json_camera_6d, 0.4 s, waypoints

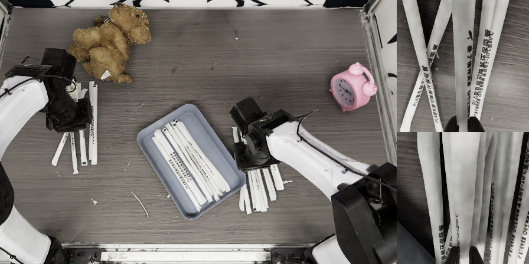R 138 79 833, 0 35 94, 99 -14 5, 8. L -309 -14 840, 0 36 93, 98 -17 7, 7. Camera 843, 0 -32 -95
{"right": {"position": [0.138, 0.079, 0.833], "rotation": [-0.153, -0.927, 0.344, 0.988, -0.145, 0.050], "gripper": 0.008}, "left": {"position": [-0.309, -0.014, 0.840], "rotation": [-0.184, -0.917, 0.353, 0.983, -0.172, 0.066], "gripper": 0.007}}

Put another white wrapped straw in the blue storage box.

{"right": {"position": [0.152, 0.066, 0.800], "rotation": [-0.150, -0.931, 0.333, 0.989, -0.140, 0.056], "gripper": 0.005}, "left": {"position": [-0.309, -0.020, 0.827], "rotation": [-0.218, -0.919, 0.329, 0.976, -0.203, 0.079], "gripper": 0.006}}
